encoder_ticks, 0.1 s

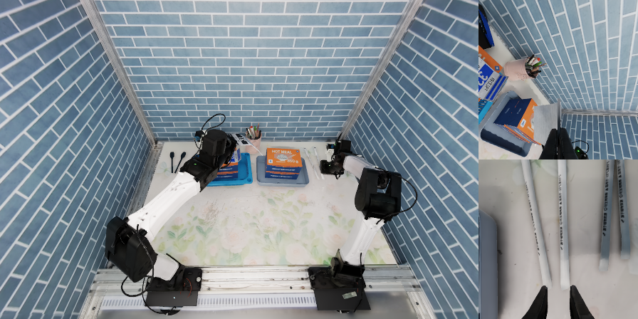R joints -11 115 81 -27 -4 -6, 477 -391 66, 47 -3 -88, -8 -100 -1, 22. L joints -31 83 76 -11 -12 -79, 417 88 346, 90 -31 -31, 20 -34 92, 1. Camera -131 69 876, 64 -1 -76, -1 -100 1
1923,3362,2974,1736,2002,1978,22,1693,2996,2915,1925,1913,1148,1

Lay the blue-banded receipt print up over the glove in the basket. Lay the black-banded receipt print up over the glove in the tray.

1915,3384,2955,1789,1997,1969,21,1681,3061,2961,1959,1959,1168,0
